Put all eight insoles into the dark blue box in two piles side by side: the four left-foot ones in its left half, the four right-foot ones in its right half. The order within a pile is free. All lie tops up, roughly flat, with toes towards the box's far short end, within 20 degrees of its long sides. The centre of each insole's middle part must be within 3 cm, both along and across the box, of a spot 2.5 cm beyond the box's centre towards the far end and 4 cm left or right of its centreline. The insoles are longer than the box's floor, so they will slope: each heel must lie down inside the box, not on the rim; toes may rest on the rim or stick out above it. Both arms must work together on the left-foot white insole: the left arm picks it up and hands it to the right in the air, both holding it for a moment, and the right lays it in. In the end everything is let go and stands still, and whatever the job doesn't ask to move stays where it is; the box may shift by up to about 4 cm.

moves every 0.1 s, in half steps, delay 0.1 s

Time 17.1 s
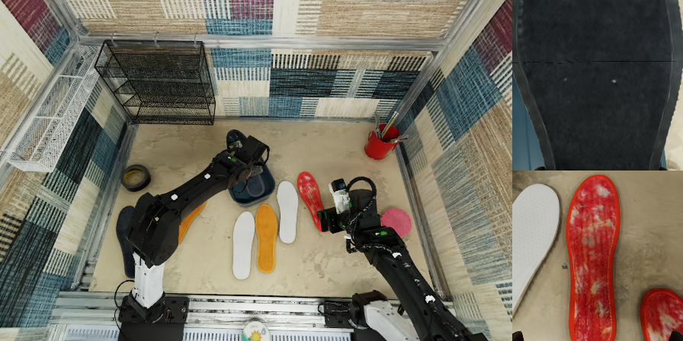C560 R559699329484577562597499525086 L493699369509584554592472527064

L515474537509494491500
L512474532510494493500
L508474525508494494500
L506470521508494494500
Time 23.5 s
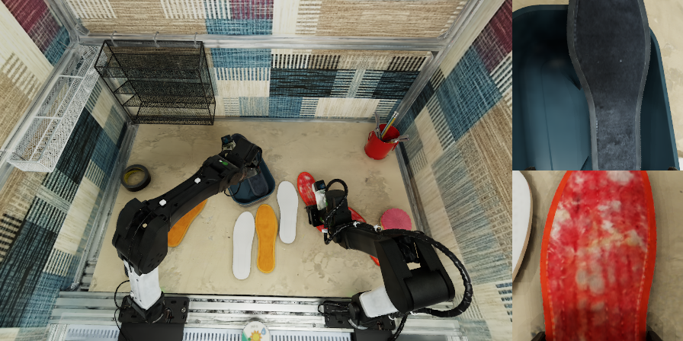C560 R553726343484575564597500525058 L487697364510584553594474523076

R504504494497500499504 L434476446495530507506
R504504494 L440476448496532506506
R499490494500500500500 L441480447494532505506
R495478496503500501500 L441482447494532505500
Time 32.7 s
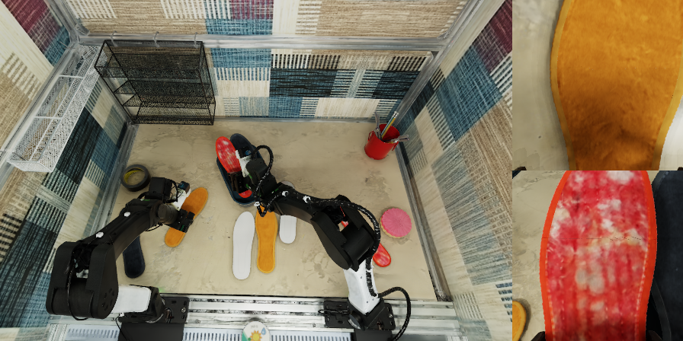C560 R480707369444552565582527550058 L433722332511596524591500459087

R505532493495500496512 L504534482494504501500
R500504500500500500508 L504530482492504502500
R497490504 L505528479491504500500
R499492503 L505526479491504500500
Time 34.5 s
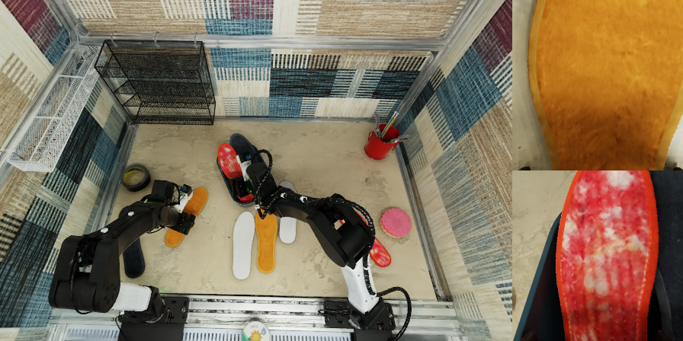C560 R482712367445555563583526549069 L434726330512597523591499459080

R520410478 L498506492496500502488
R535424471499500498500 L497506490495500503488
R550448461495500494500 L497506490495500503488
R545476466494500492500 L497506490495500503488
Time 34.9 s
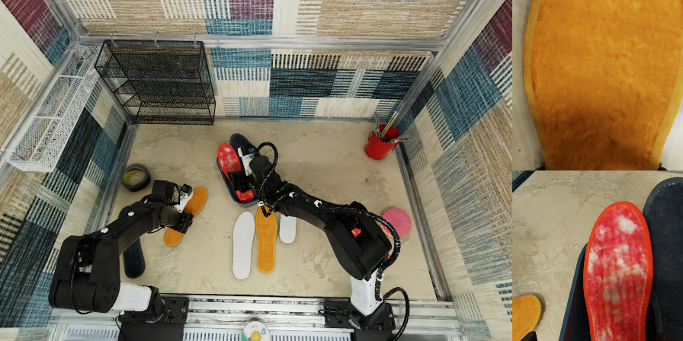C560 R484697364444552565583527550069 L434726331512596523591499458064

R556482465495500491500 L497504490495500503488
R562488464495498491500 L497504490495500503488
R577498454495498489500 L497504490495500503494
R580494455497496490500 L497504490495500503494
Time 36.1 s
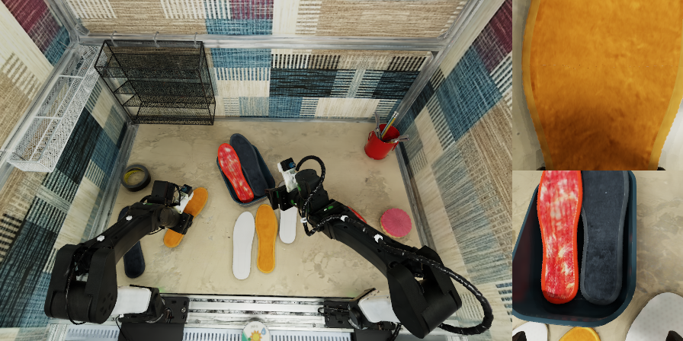C560 R517694347452561563586519546082 L436721329512596525591500458062

R539510467496492493500 L517406529523488493500
R548512462495494494500 L524390537529488492500
R556508460496494493500 L533380551534482492500
R555506458496494493500 L537382555532476493500
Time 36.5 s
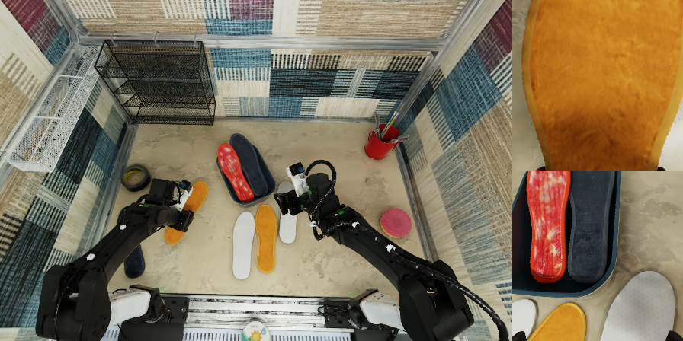C560 R525695343454563563587517547082 L439712331513594533592501460062

R547508460496494493500 L533400548529476494500
R552512456495492494500 L535412552525470496500
R558514450494492492500 L537418555523464497500
R568516445494492492500 L550426567520458499500
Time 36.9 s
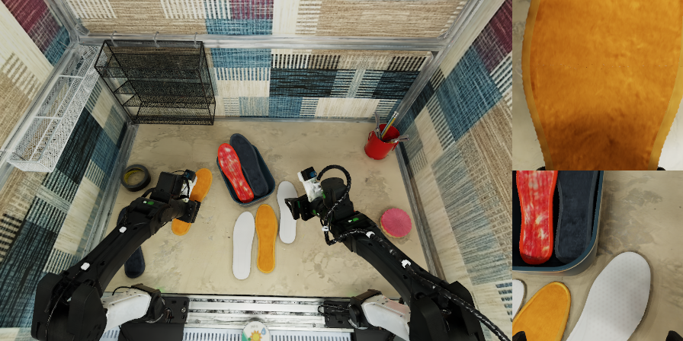C560 R534694339456564563587515546082 L446702336511590542594504467062

R568514443494492492500 L552438572518452500500
R567516441494490492500 L552454570514448502500
R564520440491490491500 L548460568513446503500
R563522439491488491500 L546464568513444504500
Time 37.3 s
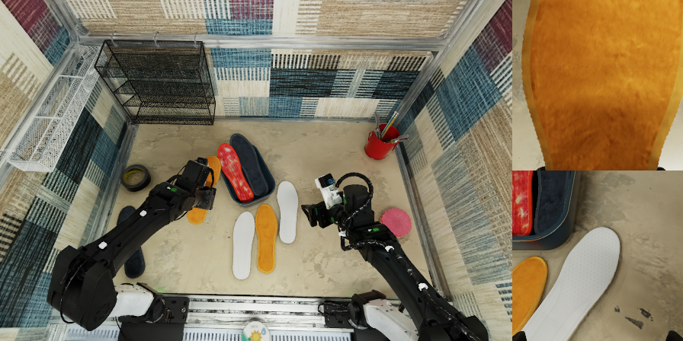C560 R547694333459565564589512544082 L456698344501589545598508482062

R561522435489486492500 L548464568513444504500
R558522434489486492500 L547470566512444505500
R556522433490486494500 L547472561511444503500
R553522432488484495500 L543476559512446505500
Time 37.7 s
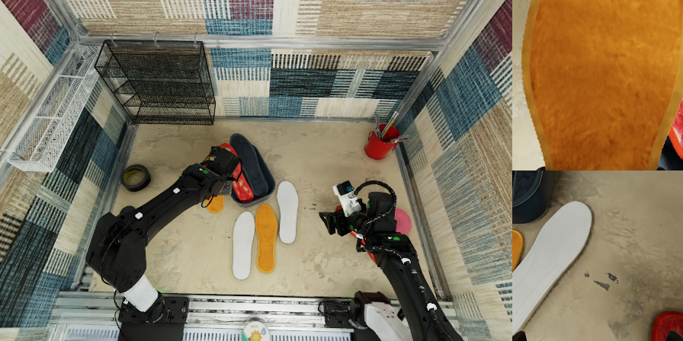C560 R560695327464568564590508543082 L467698354487588545599512504062

R553522432489484497500 L541480553510446506500
R549520433489482497500 L538482548508450507500
R545510434494482496500 L533484544506452508500
R542504438496480497500 L523484531505458509500
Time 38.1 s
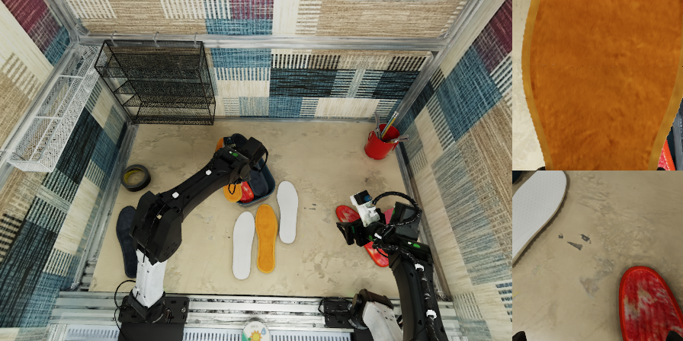C560 R573698319468573561591506542082 L478700363476587542596514525062

R543496444499480498500 L514484522505462509500
R543494449499480498500 L496480506505472509500
R542494450497480499500 L484476499505482509500
R539494449500482500500 L478472496504488507500
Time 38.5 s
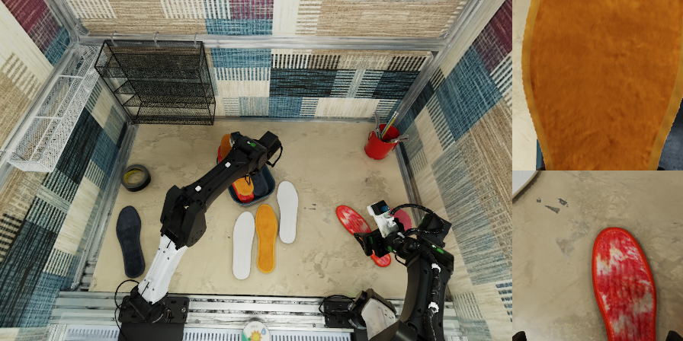C560 R586700312471576559591503542082 L484702368468587539591516539062

R534494453501482502500 L483470502507492505500
R515492463502482504500 L488470506508494503500
R507490470502482504500 L490472507508494503500
R503488476503486505500 L493474508507496501500
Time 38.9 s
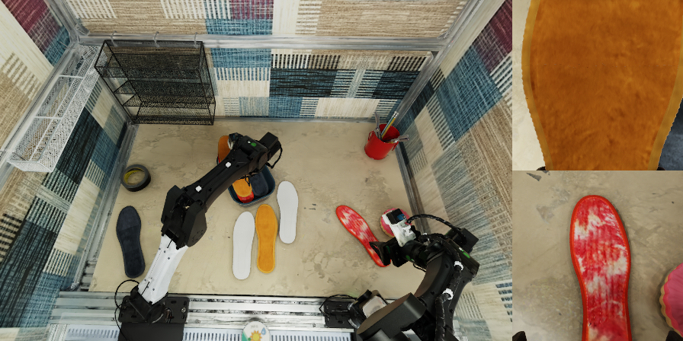C560 R595701306472578557590499544082 L482701367465586537589518541062

R506488477504490507500 L495482507507496501500
R502490481502492508500 L495494503
R494488488503492510500 L496498500
R490488489503494510500
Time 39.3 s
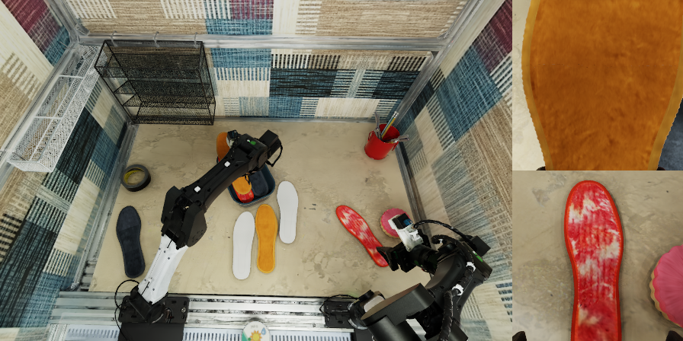C560 R600701303473578556588497547082 L482698368464585539588517543062

R493488490503494510500
R495488489501496511500
R495488489501496511500
R496490488501498511500
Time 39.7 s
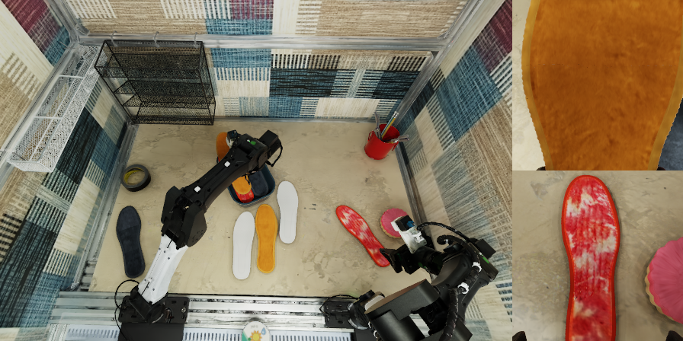C560 R602701301473578556587496548082 L482698368464585539588517543062

R490490489501498511500
R485490492501498511500
R482490496501498511500
R480490497499498512500
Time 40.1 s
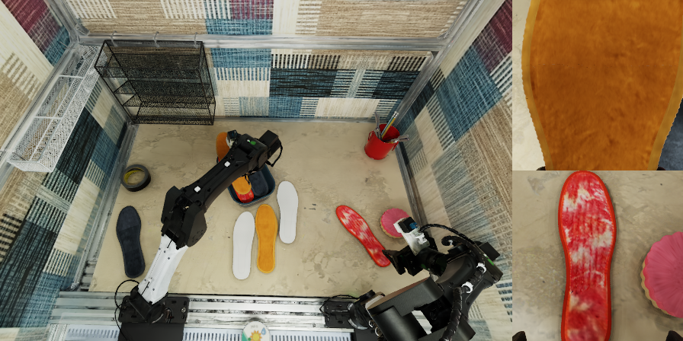C560 R603701301473578556587495549082 L482698368464585539588517543062

R482490496500498513500
R482490496500498513500
R483490497501500511500
R484492499500500509500
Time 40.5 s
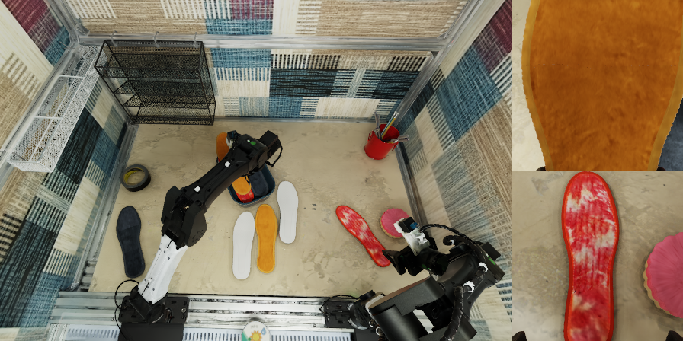C560 R603700300471578555587497549082 L481699368464585539588518543062

R488494499501500506500
R494494501
R498496501
hold
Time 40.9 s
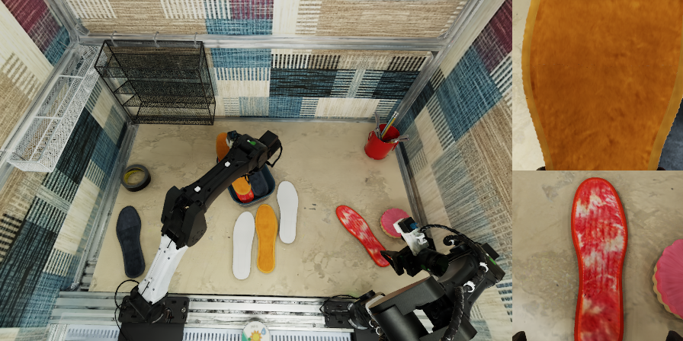C560 R601699300468577555587501549082 L481699368464585539588518543062

hold
hold
R498518510 L500510500
R494536519 L501522502
R489562528 L501540502
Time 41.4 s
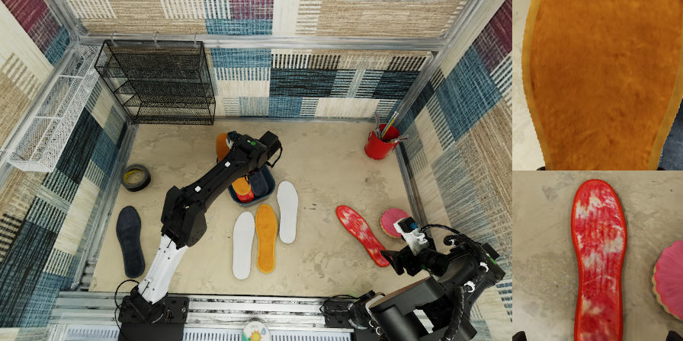C560 R601700300468577555587500550082 L481700367463585538588519543062

R485580532 L505544504
R491588536502504499500 L506542508
R499584537504506498500 L510532511505502493500
R505562531504506495500 L511516512505502493500
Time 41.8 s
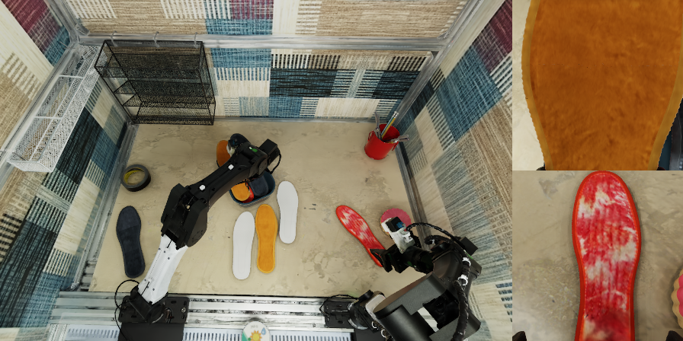C560 R597710304466577554586502552082 L480709366462585537588521543062

R508552529504506495500 L510510511505502493500
R506546526504504495500 L509506509504502494500
R501546520 L505508506
R498542514 L505506506
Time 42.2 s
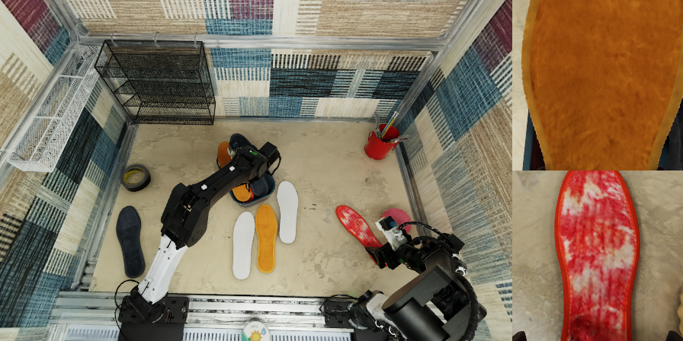C560 R597718307467577555586500551082 L481712367463585538588519543062

R500536513 L505504504
R498534510 L504504503
R496528506 L504504503
R494528505
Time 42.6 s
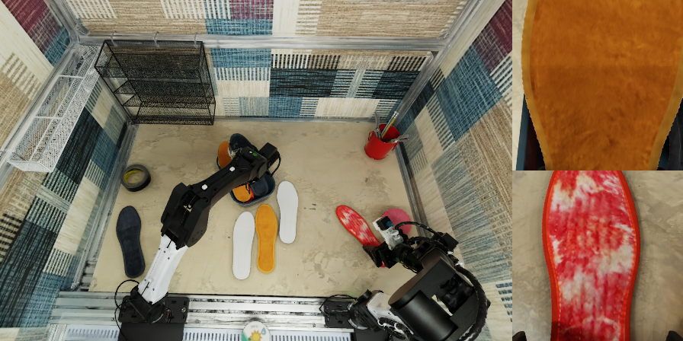C560 R597722309468576556586499551082 L481713367463585539588518543062

R494528505
R492526502
R494524501 L500500500499502498514
R494522501 L500500500499502498512
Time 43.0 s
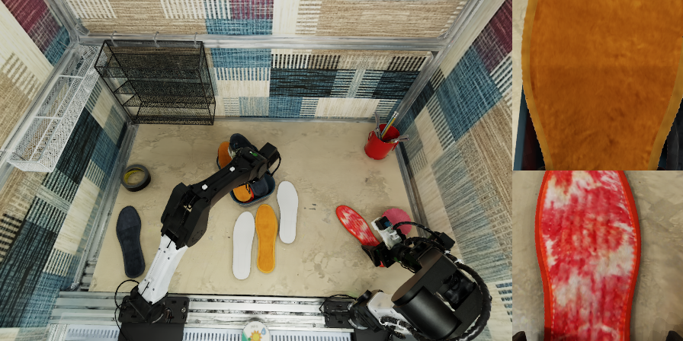C560 R597724310468576557586498550082 L481713367464585539588518543064

R493522499 L500498500499500498508
R492520497 L501492502
R492516497 L501490502
R491514496 L502490504
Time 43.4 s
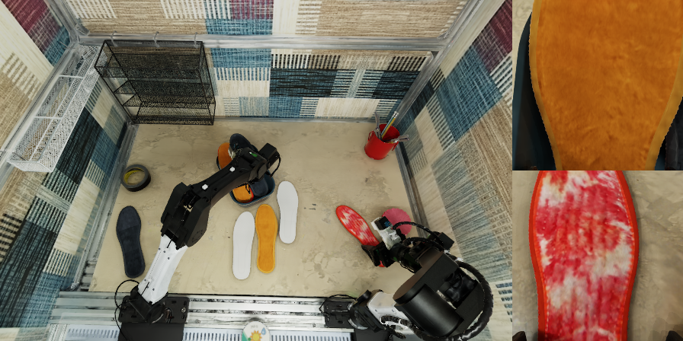C560 R598725310469576557586498550082 L482714367464585539589518542074

R491514496 L502490504
R491512496 L502490504
R497508499 L501492502
L500494500
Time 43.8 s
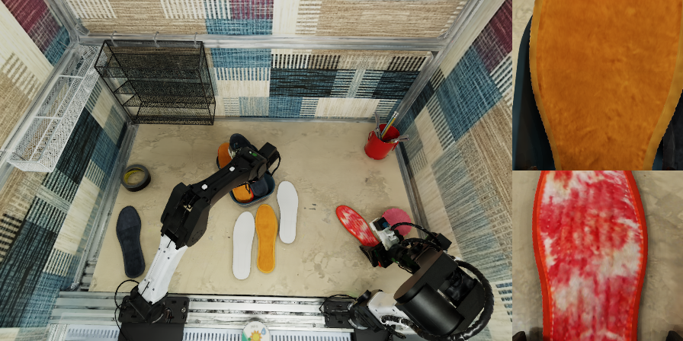C560 R596726310468576556587499550082 L482714368465585539589517543074

hold
hold
R499504498
R498504496
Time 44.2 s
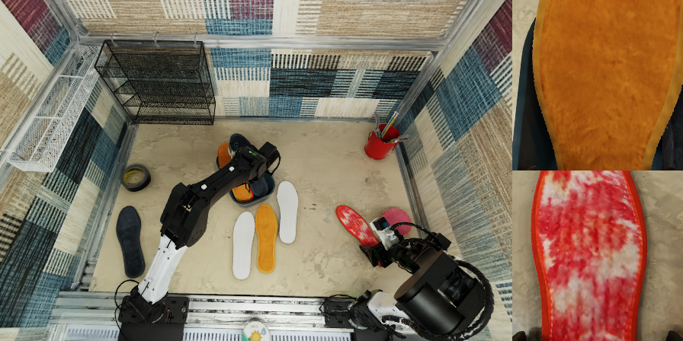C560 R596726310468576557587499550082 L482713368465585539589517543074

R498504496
R498504496
R498504496
R498504496497500499494 L504482498
R498506496497500499494 L504462495
R500506496497500499488 L503438489
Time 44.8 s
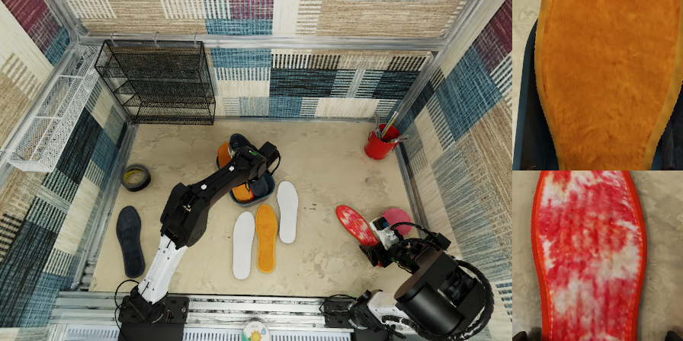C560 R596726310468576557587499550079 L482712368465585539589517543074

R503504496499500498488 L501422479
R503504496498500496488 L496430475
R503504496496500497488 L480440461496500502500
R504504495496500497488 L463454445492502502500
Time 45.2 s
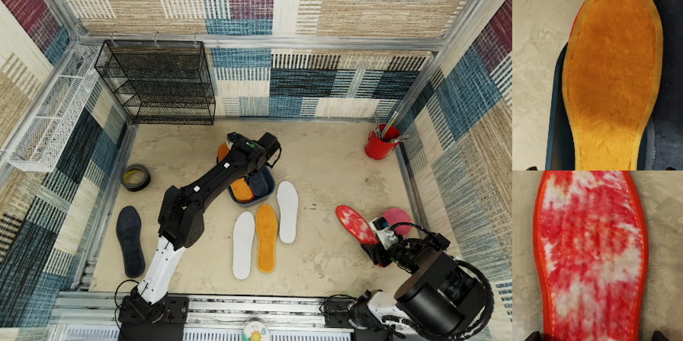C560 R596726311468575557587500550062 L482699368467585541589514544074

R504504495496500497488 L466476450490502503500
R504504495496500497488 L459494451491502500500
R504502495496500497494 L453514452490502498500
R503502496496500497494 L438530444488504499500
